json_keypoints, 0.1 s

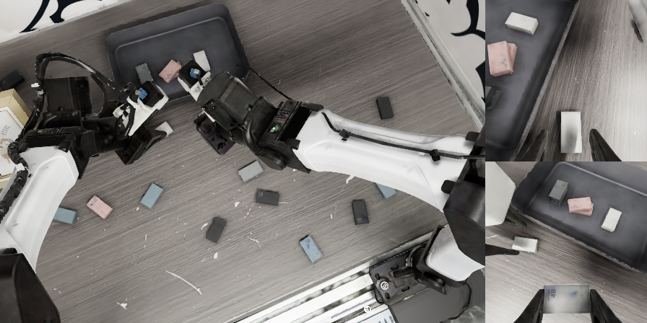R 401 -52 96, 59 25 -77, 39 -92 0, 41. L 441 56 42, 15 -63 -76, -97 -25 1, 40. Camera 147 -5 760, 22 -10 -97, -40 -92 0
{"right": {"points": [330.0, -81.9, 188.0, 388.7, -23.8, 95.7, 412.8, -80.1, 95.8]}, "left": {"points": [422.4, 132.3, 133.4, 411.9, 49.0, 42.6, 469.8, 63.8, 41.9]}}

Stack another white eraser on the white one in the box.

{"right": {"points": [376.7, -103.8, 189.6, 421.1, -36.0, 97.4, 453.0, -75.8, 97.6]}, "left": {"points": [420.6, 132.2, 131.6, 408.8, 49.1, 40.7, 467.5, 63.9, 39.7]}}
